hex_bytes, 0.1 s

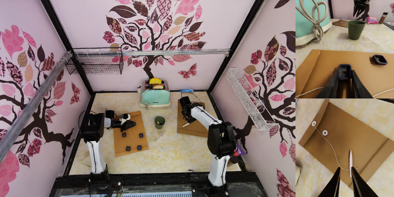R 318 820 508, 34 89 31, 44 15 -89, 28. L -127 882 490, 92 34 21, 23 -4 -97, 30. Camera 907, 0 76 65, 100 0 0

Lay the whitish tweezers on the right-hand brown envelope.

800800800800800800B37800800800800800800CAA
